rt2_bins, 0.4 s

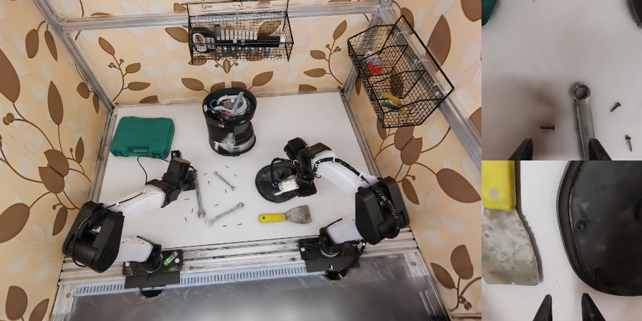R 192 -229 69, -1 -1 -100, 100 10 -1, 24. L 293 192 52, 61 -6 -79, 3 -99 10, 44. Camera -190 -1 956, 52 -2 -86, -8 -100 -2

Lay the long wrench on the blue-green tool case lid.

0 128 98 132 128 128 123 189 109 105 128 124 151 130 139
